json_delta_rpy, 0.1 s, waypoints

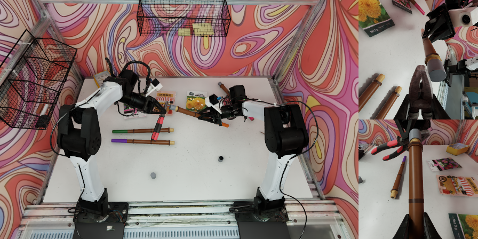R 376 -87 126, 2 96 -29, 100 -1 1, 19. L 366 79 173, -7 -86 -51, -54 -39 74, 25. Camera -144 14 854, 57 -1 -82, -1 -100 1

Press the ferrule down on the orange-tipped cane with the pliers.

{"right": {"position": {"x": -0.3, "y": 0.5, "z": -0.1}, "rotation": {"roll": -0.5, "pitch": 0.1, "yaw": -0.2}, "grip": 0.00}, "left": {"position": {"x": -1.3, "y": -8.1, "z": 18.8}, "rotation": {"roll": -4.0, "pitch": -0.3, "yaw": -1.0}, "grip": 0.00}}
